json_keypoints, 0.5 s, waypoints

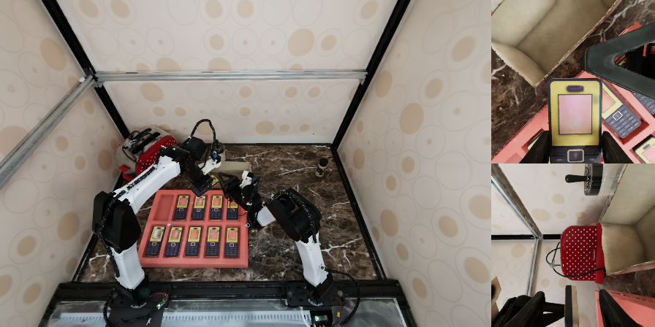R 411 36 137, 74 67 0, 0 0 -100, 56. L 374 102 156, 23 -20 -95, -70 -71 -2, 48. Camera -129 -55 885, 64 -1 -77, -1 -100 0
{"right": {"points": [322.3, -44.6, 136.6, 410.9, 36.1, 175.0, 411.1, 36.3, 99.2]}, "left": {"points": [345.9, 126.7, 270.5, 349.6, 78.0, 155.7, 397.7, 126.4, 157.0]}}

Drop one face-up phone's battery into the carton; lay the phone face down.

{"right": {"points": [310.3, -29.8, 136.5, 395.6, 54.4, 175.1, 395.8, 54.6, 98.9]}, "left": {"points": [345.6, 125.8, 270.0, 351.3, 80.2, 155.6, 391.4, 120.2, 155.6]}}
